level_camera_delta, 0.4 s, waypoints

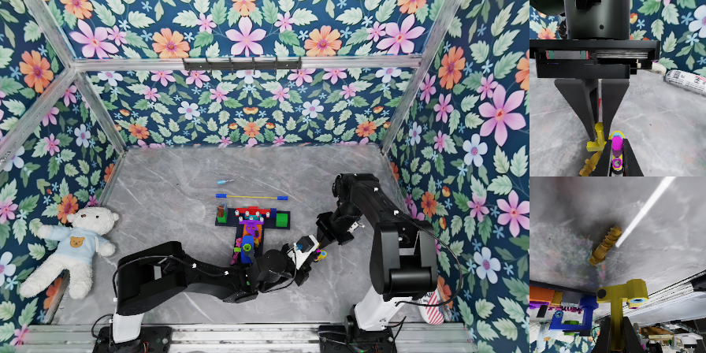R 156 777 354, -42 87 -25, 50 0 -86, 10. L 134 758 319, 84 24 49, 51 0 -86, 10. Camera 883, -1 78 62, 100 1 0

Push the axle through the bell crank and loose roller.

R500500500500500500490 L499510498500501501490
